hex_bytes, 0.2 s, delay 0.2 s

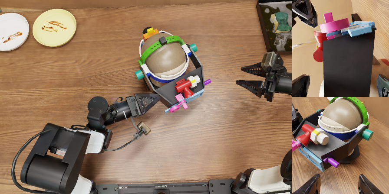R 263 658 289, -86 37 36, 39 0 92, 42. L 8 738 248, 93 4 36, -12 97 22, 75. Camera 888, -3 94 33, 100 3 0

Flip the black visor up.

8008008008008008008CF8077FE7FD800800800324
